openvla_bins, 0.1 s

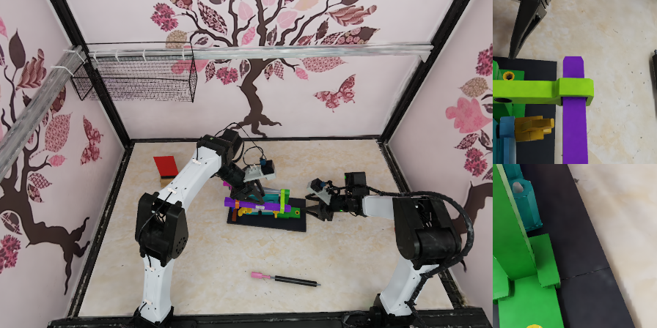R 218 142 975, -79 10 61, 37 -72 59, 51. L 42 101 834, 70 60 38, -13 64 -76, 25. Camera 894, 0 -64 -77

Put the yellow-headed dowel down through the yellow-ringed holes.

137 127 130 127 138 137 148 128 128 128 128 128 128 74
